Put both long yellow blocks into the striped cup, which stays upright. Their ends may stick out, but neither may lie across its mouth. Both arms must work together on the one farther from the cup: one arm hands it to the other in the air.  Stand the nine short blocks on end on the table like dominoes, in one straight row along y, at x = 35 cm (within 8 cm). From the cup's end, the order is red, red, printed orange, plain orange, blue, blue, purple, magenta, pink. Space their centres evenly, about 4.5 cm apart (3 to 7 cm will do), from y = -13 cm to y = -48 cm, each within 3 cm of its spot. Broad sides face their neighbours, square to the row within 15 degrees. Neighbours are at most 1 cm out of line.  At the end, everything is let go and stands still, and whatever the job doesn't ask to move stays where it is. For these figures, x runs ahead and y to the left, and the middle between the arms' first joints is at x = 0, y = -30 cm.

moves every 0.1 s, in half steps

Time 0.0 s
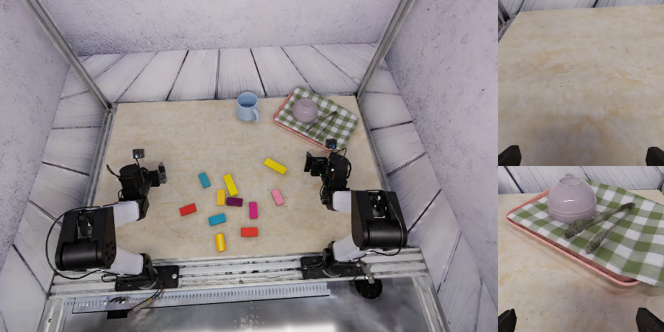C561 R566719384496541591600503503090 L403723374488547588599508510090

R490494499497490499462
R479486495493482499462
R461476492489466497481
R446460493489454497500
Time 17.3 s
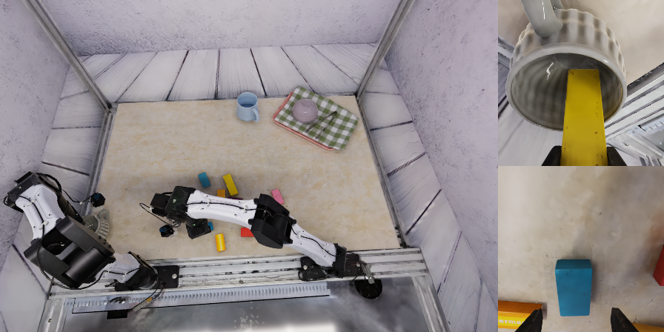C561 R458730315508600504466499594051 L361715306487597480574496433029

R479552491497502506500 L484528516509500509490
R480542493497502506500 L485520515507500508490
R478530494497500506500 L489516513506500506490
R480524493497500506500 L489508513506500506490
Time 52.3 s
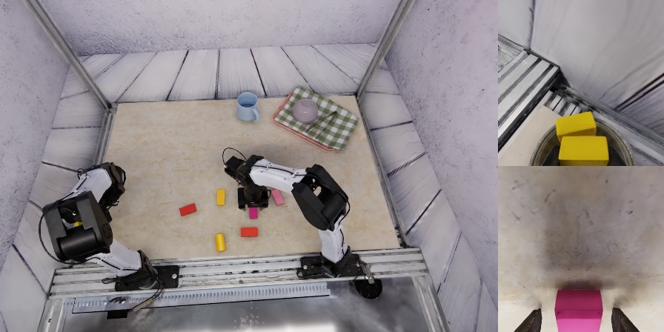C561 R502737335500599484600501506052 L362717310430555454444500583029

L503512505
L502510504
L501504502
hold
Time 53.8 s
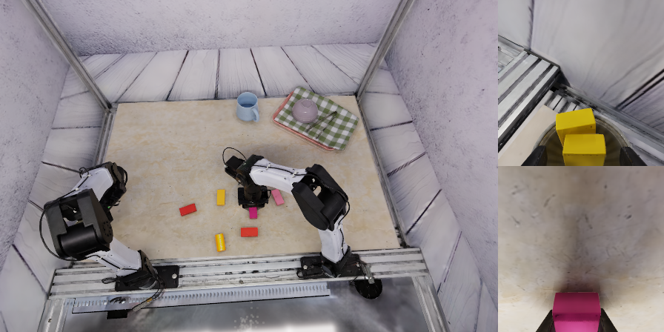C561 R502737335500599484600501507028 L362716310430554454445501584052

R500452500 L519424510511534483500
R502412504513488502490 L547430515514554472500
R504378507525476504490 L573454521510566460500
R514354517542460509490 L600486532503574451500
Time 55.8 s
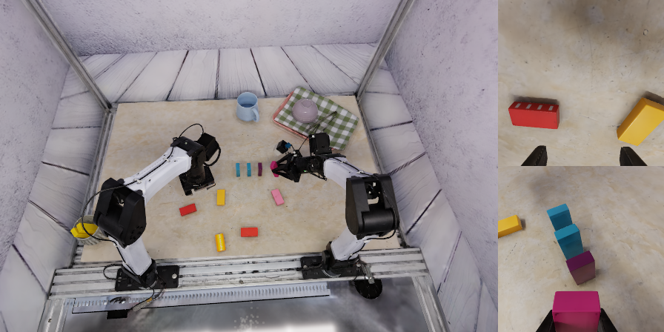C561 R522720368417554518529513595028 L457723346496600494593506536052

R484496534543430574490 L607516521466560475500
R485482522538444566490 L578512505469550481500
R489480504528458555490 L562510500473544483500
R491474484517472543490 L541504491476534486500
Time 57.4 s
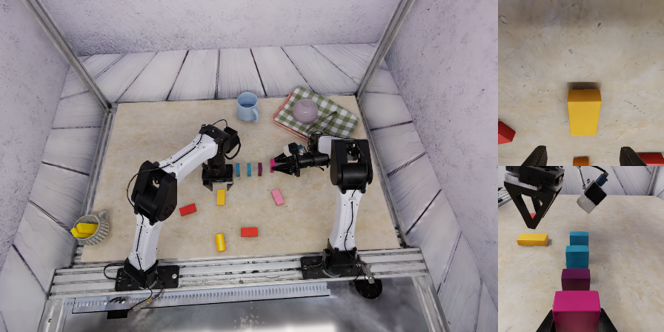C561 R521724373402517493493500600028 L471728348501597474600500503052

hold
hold
hold
R500494500
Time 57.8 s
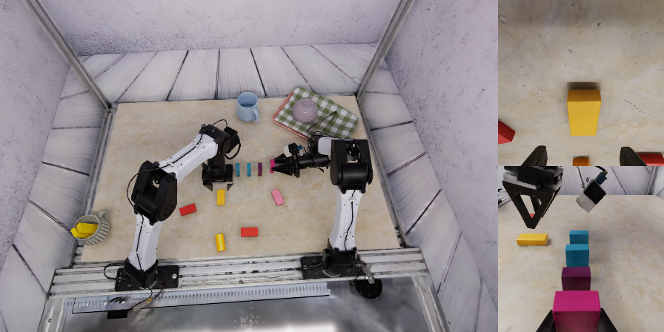C561 R521724373402516493493501600028 L471728348501597474600500503052

R500494500
R500492500
R500492500
R500494500
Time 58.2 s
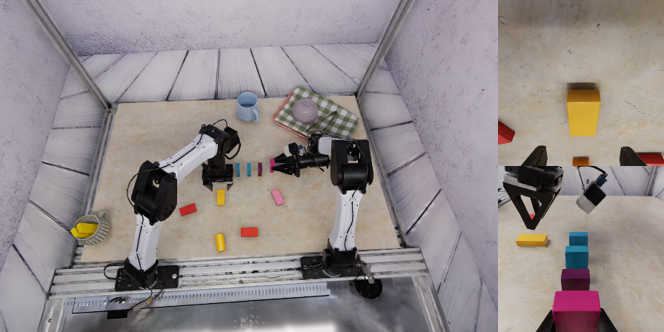C561 R521723373402516494494499600028 L472728348501597474600500503052

hold
hold
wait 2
R496514497 L499514498
R493526495497498499490 L499530498
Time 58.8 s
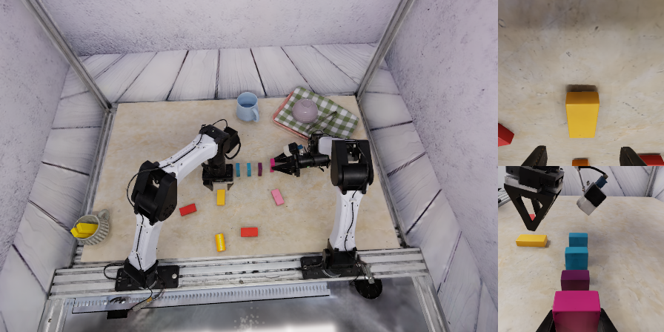C561 R521723373402516494494499600028 L472728349501597475600500503052

R493534495 L499544498
R495538498 L500550500
R495542498 L504548503
R494542497493500499490 L504544503
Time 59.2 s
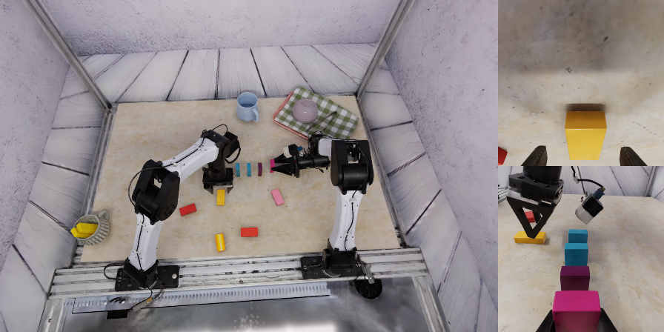C561 R521725373402517495494497600028 L471735348501597475600500502052

R494540497493500499490 L502534504
R495536496490500499490 L502528504
R494530497493498499490 L501518502
R494528497493498499490 L500514500
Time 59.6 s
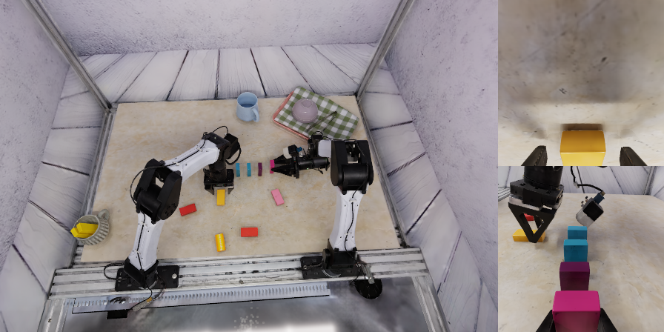C561 R521726373402517495495498600028 L472737349501597476600499502052

R495528496493498499490 L498512496
R495528496493498499490 L497510495
R496524497 L497510495
R497512499 L497510495
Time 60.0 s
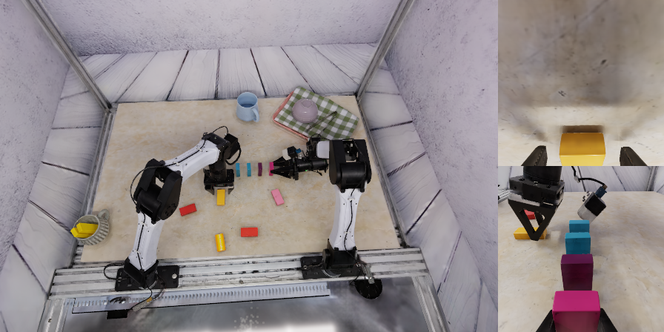C561 R521729372401516494494501600028 L472738349501597476600499502052

R498504501 L498508496
R500504500 L498506496
R500504500
R500504500
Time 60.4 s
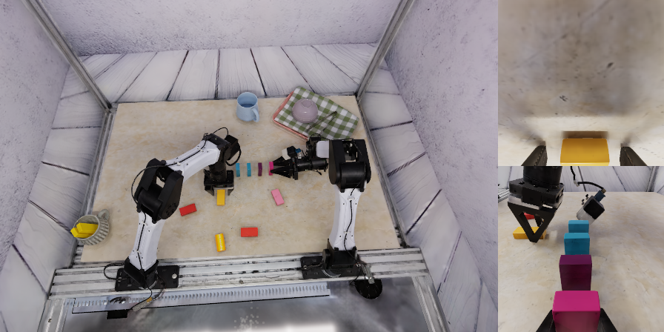C561 R520729372401516494494501600028 L471739348501597475600500502052

R502504499
R502504499
R502504499
R501504497
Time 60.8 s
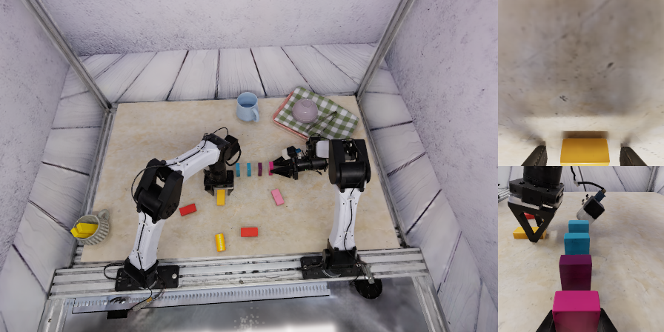C561 R520729372401516494494501600028 L471739348501597475600500502052

R501504497
R502504499
R502504499499500498533 L500500500501500502467
R501504497499500498533 L500500500501500502467
R500502500500500500521 L500498500501500502483
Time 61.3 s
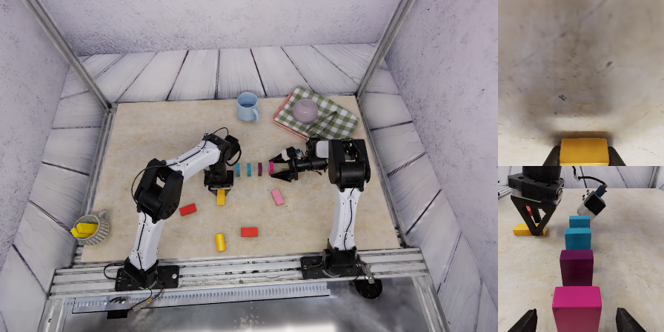C561 R521730372402518493493501600059 L472739348501597475600500502028

R500494500 L500498500500500500492
R500494500 L500498500500500500492
R498494501 L500498500500500500492
R519482501501508502500
R539470504501514502500
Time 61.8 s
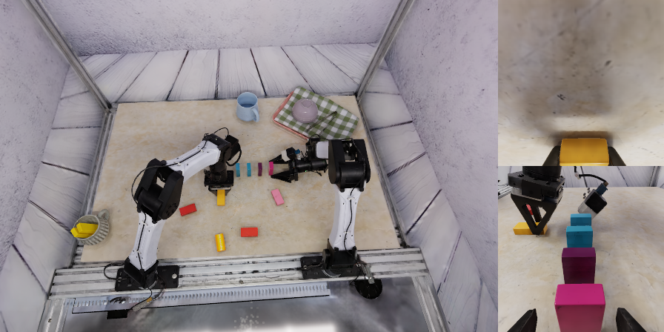C561 R521731371402518493494503600059 L472739348501597475600500502028

R545456503502522499500 L500476500
R548434513509526495500 L500454500
R534426509512532489500 L500432504515516499490
R526432511515536485500 L500418509530528497490
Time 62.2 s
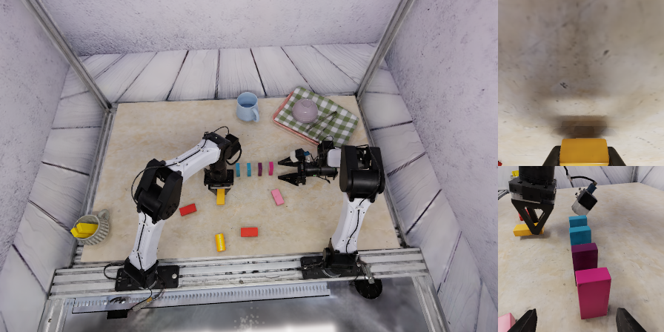C561 R528726367402520506508506599059 L472736348499597476600501501028

R517444498509550479500 L500412516547544495490
R514450497507562476500 L501410522557554492490
R509452491506576474500 L503424539565560485490
R502448492510584472500 L506442552567564481490
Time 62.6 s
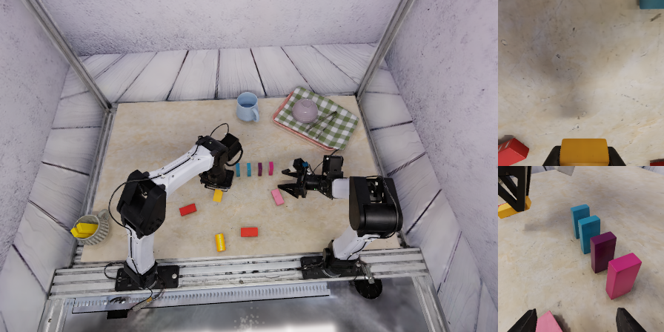C561 R528723356411536528533509594059 L471726348500600498597500477028

R500456488506588474500 L508456560567564477490
R507462487504594477500 L514458567569566471490
R516474491499594482500 L522456573571566463490
R525488491495594487500 L527452579571566459490
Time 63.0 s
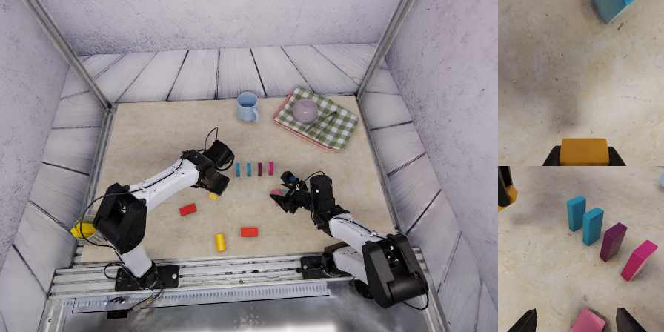C561 R522720346431548554562501579059 L469726351513597519586499448028

R535504497490590490500 L529448582572566452490
R541516496488586491500 L536446583569568446490
R547518502490578494500 L541446578566570441490
R544512506495570496500 L545442574566572437490
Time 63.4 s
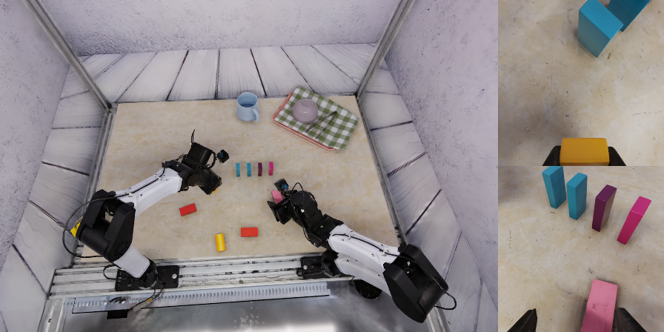C561 R523726340453559566582501558059 L469727359539587531568495427028

R540500515501558502500 L546438568564572433490
R530494518505546504500 L547438561560574431490
R521480522509534509500 L546448555556572431490
R511472524512524509500 L539460542549572432490
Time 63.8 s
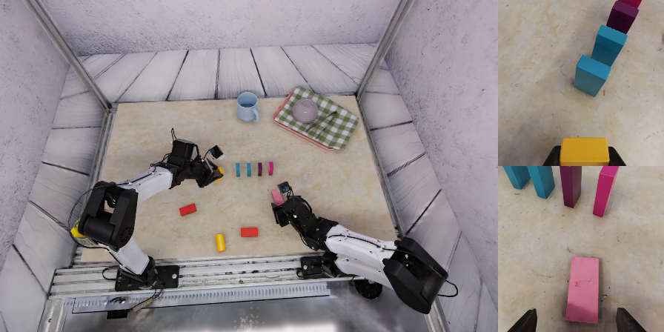C561 R527730339467564569590499543059 L472726367567567531548493412028

R504466523515516510500 L534462529542566436490
R498466522515512510500 L531456524540560439490
R495464521515510510500 L528446526540552444490
R494464519515508510500 L522454520535544451490
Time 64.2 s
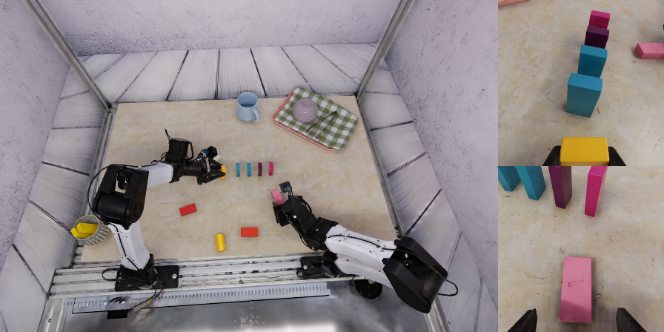C561 R528730340471564572592498539059 L476728370589543514521490403028

R493466517513506511500 L514458513531534460490
R491468516512504509500 L508460511527528469490
R491474512509502509500 L505460509524520478490
R493482508506500506500 L502460512523514483490
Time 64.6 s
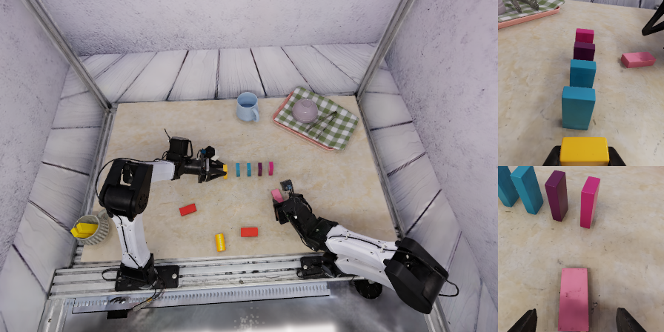C561 R528727341471560575593499537059 L478728371594533507510492401028

R494488506 L499466510520510487490
R495492503 L500468512518508488490
L498470513518506490490
L498476513516504491490
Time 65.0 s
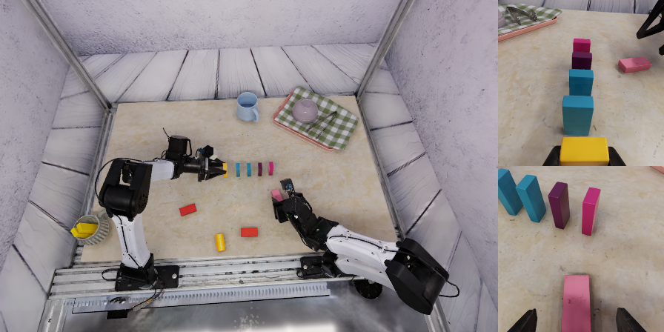C561 R527725342470558576593500536059 L478725371596529506507497400028

R501504497 L499484507511504494490
L501492502505502497490
hold
R499504498
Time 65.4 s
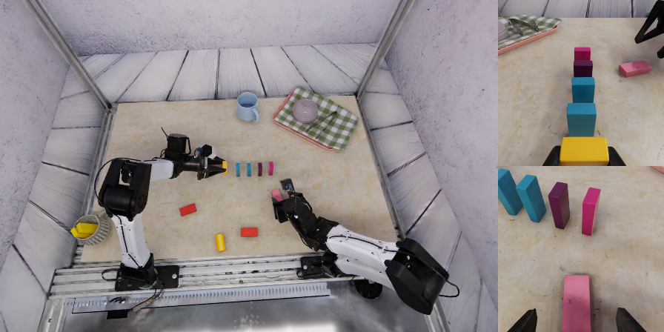C561 R527725342470558576593500536059 L478723372596526505505501400028

R499504498
hold
hold
hold
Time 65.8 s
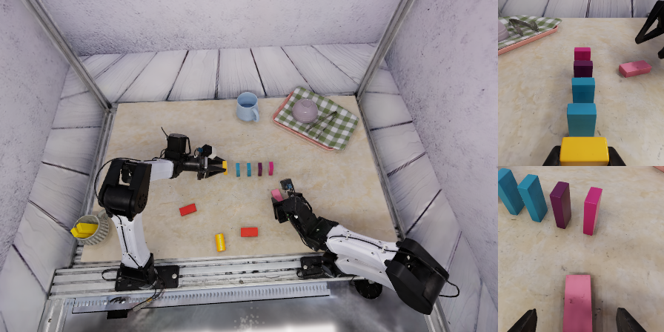C561 R527725342469558576593501537059 L478723372596526505505501400028

hold
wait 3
R502516499499500498492 L504514500
R500528500499502498492 L508526498
R501540502499502498495 L507532501
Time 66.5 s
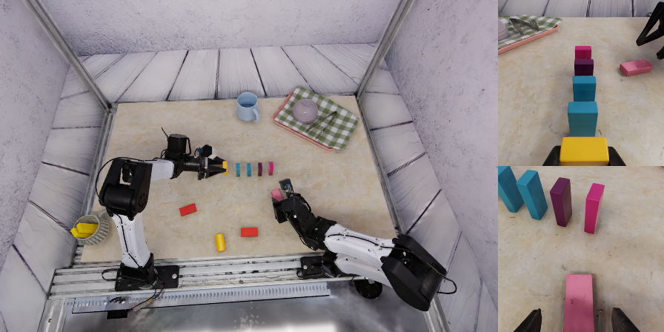C561 R526727342470559575593500537052 L478724372596526506506501400028

R504548500 L504536500
R504540500 L504530498
R502528504507502505500 L504522498
R499516507508502507500 L504514498
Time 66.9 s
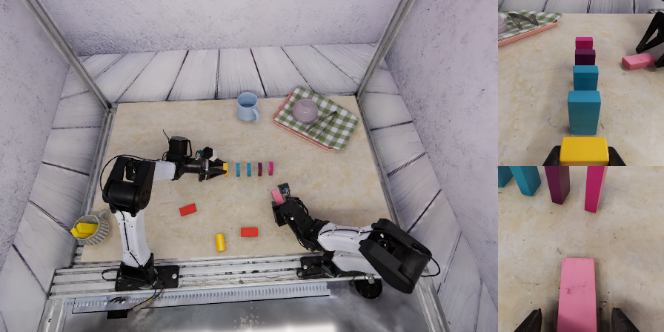C561 R527735341471561573593499537052 L478727373596526506506500400028

R499510507508502507500 L504510498
R500504504507502505500 L503510496
R501502502506502503500 L503510496
R504502500 L503510496
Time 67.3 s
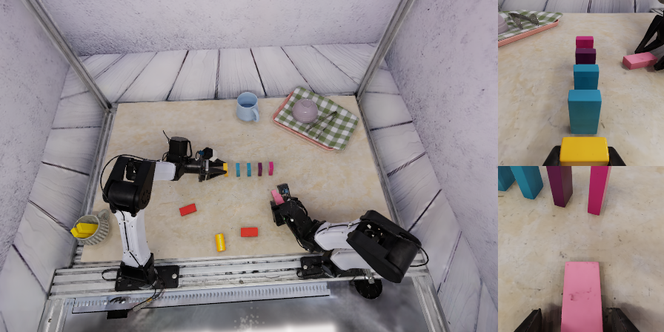C561 R525736342469559575593501538052 L478728373596526506506501400028

R509504500 L504508498
R512506498 L502504499
R513508495 L501504497
R511508496 L499504498
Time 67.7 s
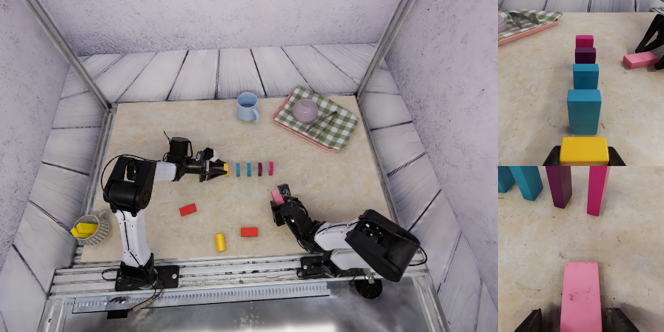C561 R526736342469558575593501537052 L479728372596526506506501400028

R508504498 L499504498
R504500500 L499504498
hold
hold
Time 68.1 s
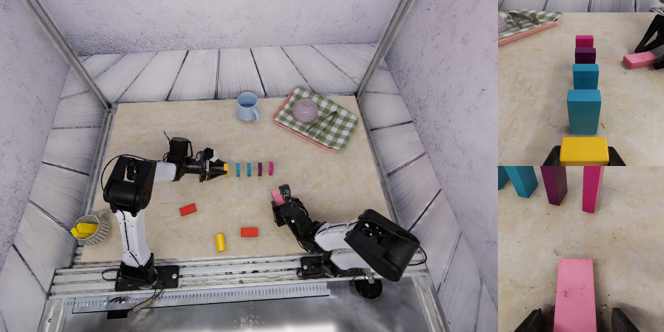C561 R527737342471558576593500536052 L479728372596526506506501400028

hold
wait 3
R500500500499500503467 L499504498498500501533
R498500501501500502467 L499502498498500501533
R498500501501500502483 L500500500500500500521
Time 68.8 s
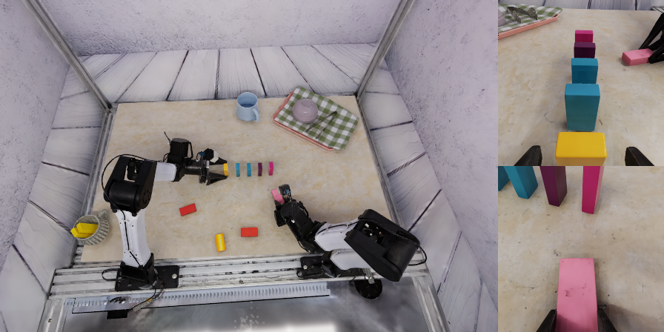C561 R527737342471558576593500536027 L478730372596527506507498400060

R500502500498500501492 L502492504
R498500501498500501492 L502490504505500497500
R498500501498500501492 L502490504505500497500
L483478502505494497500
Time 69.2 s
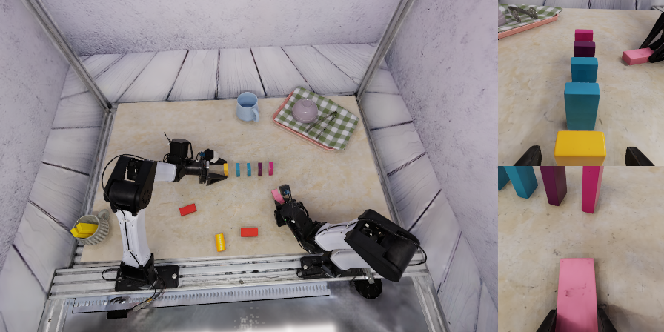C561 R527737342471558576593500536027 L478730372596527506507499400060

L467466502504490498500
R497488499 L458452498501476511500
R497474499 L454430503504466523500
R497458499495504498490 L459424493501454536500
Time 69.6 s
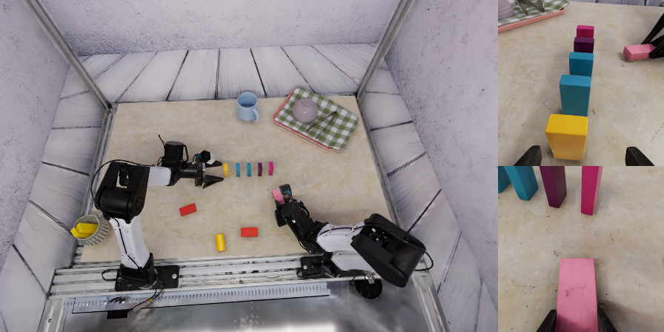C561 R527734342470557576593501536027 L474726369593534515517499401060

R498448501489510497490 L466436480494446544500
R505452502475526491490 L473466460482440551500
R518464499459540484490 L481484449474436553500
R531478503446554480490 L483498443469432551500
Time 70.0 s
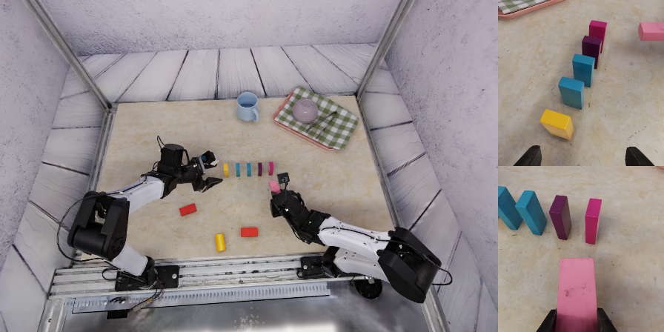C561 R523721346476563574596506526027 L473718361577554534539502408060

R543490504438562479490 L476504440466428550500
R552504503435566481490 L472510436461424549500
R556510502435568485490 L468512433458422548500
R552510503434566493490 L467510431457420546500
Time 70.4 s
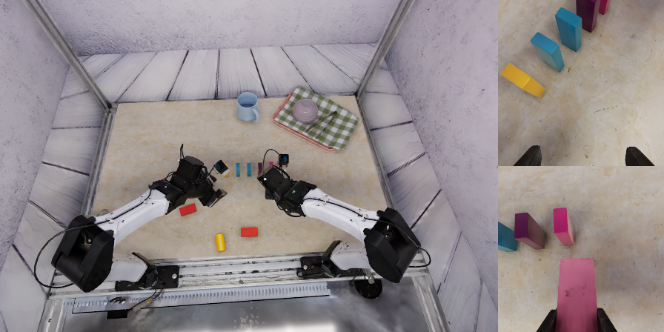C561 R524717352499582558600506493027 L474720348550578538562498422060

R544508501434564500490 L469496435460420543500
R537508500436564508490 L470490432459420538500
R530508497436562512490 L469494426456420536500
R525510495437562518490 L468508422450420534500
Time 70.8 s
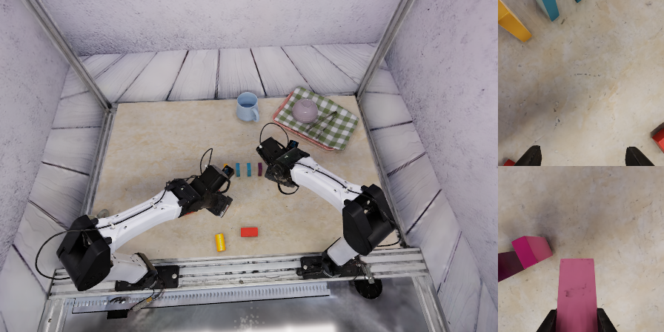C561 R528716359508594532591506460027 L475719335524592531583496445060

R520508496437562523490 L469514414448420533500
R517508498440560528490 L470514412447422529500
R512508498442560532490 L474510411447424524500
R507510496444558535490 L478508414448428517500
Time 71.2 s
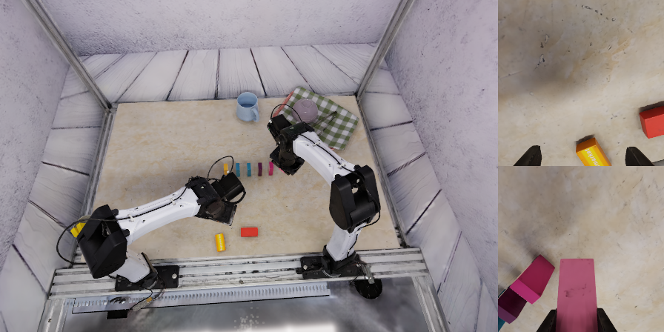C561 R531716366498600509572508431027 L474723322505599510597497476060

R503510496446558539490 L484508417448432513500
R499510498451558543490 L489508426452440508500
R496508502455560547490 L494506435456448503500
R494510501461558549490 L497504449464456501500
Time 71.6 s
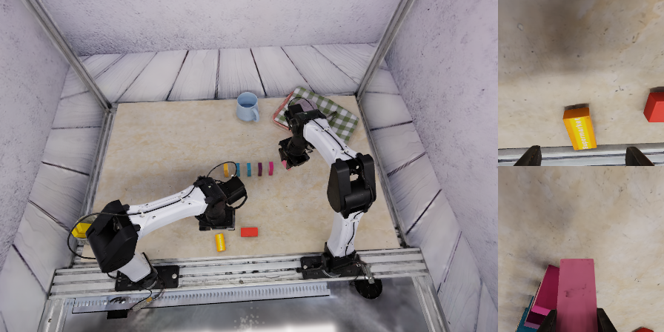C561 R533718372477597496546507411027 L474726312503599489600497502060

R489510506466556550490 L495506457469462501500
R485512506471548548490 L490508465474472503500
R483516507477544545490 L487510473478478505500
R484522500480536538490 L487504484484484504500
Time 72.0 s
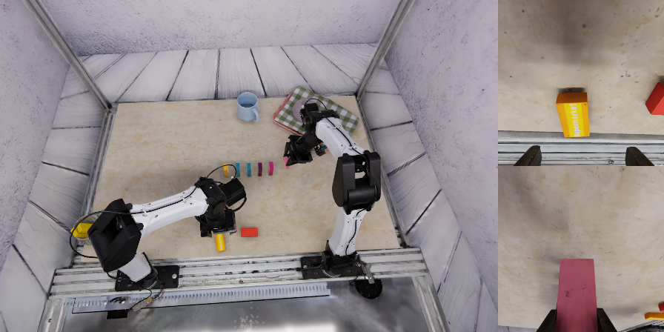C561 R534718375457590496523507403027 L475727307506598479599497513060

R484524500482530533490 L486500492489488504500
R486518499487522526490 L485498494493490504500
R486512499489518522490 L485498494494492506500
R490510494490512515490 L485498494497494506500
